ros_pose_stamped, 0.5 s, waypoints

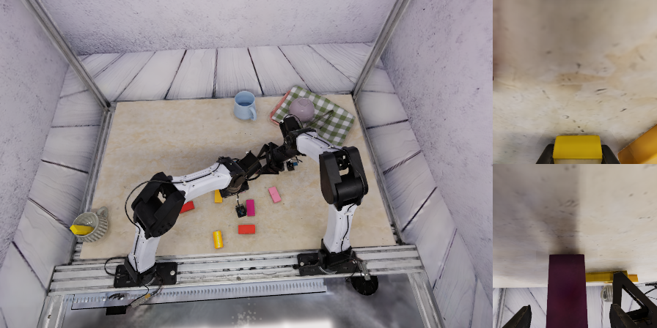R 363 -103 53, -1 70 -71, -100 1 2, 59. L 287 9 17, 24 6 -97, -26 97 0, 29. Camera -116 -20 955, 48 -3 -88, -6 -100 0
right_pose: {position: {x: 0.3635, y: -0.1031, z: 0.0526}, orientation: {x: -0.650, y: 0.658, z: 0.274, w: 0.264}}
right_gripper: {position: 0.0589}
left_pose: {position: {x: 0.2867, y: 0.0086, z: 0.0175}, orientation: {x: -0.130, y: 0.984, z: 0.015, w: 0.125}}
left_gripper: {position: 0.0294}

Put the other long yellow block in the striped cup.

right_pose: {position: {x: 0.3656, y: -0.1029, z: 0.0556}, orientation: {x: -0.651, y: 0.656, z: 0.270, w: 0.269}}
right_gripper: {position: 0.0596}
left_pose: {position: {x: 0.2849, y: 0.0120, z: 0.0467}, orientation: {x: -0.169, y: 0.979, z: 0.021, w: 0.111}}
left_gripper: {position: 0.0186}
